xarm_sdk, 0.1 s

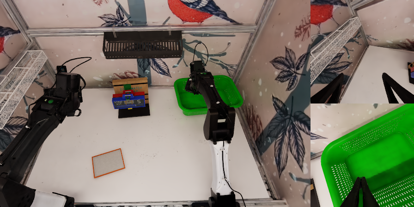R 597 -286 126, 52 -10 -85, -34 -93 -11, 3. L 398 330 335, 70 57 -44, 45 -82 -35, 83. Camera -116 -58 876, 63 0 -77, -2 -100 -1
right.set_servo_cartesian([596.9, -285.5, 125.8, -172.8, -31.4, -23.9])
right.set_gripper_position(33)
left.set_servo_cartesian([398.2, 330.4, 334.9, -141.1, -55.8, -5.1])
left.set_gripper_position(797)

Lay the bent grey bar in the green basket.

right.set_servo_cartesian([621.6, -306.9, 93.9, -174.8, -35.1, -21.3])
right.set_gripper_position(0)
left.set_servo_cartesian([398.0, 330.5, 334.7, -141.1, -55.7, -5.2])
left.set_gripper_position(810)
